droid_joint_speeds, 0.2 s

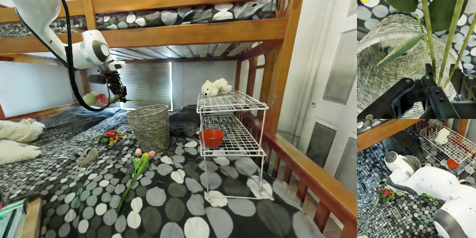R joints 25 12 18 -110 -19 140 41, 521 446 338, 33 11 -94, -23 97 3, 28. Camera 241 -387 476, 61 73 -30, 76 -64 -1

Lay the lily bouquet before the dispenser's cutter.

[0.13, -0.12, 0.01, -0.14, -0.10, -0.09, 0.44, 1.00]
